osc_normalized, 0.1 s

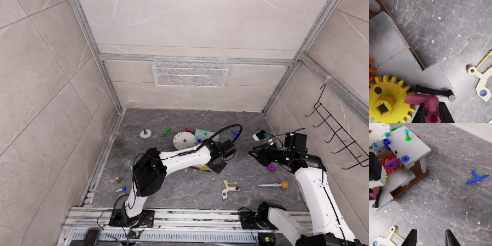R 255 -263 222, 59 45 -68, 61 -79 0, 32. L 224 -89 124, 23 -22 -95, -70 -71 -1, 16. Camera -119 83 849, 65 -1 -76, 1 -100 3

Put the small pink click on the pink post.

[0.000, 0.000, 0.000, 0.000, 0.000, 0.000, 0.31, 0.003, 0.004, -0.002, 0.003, 0.003, -0.011, 0.99]
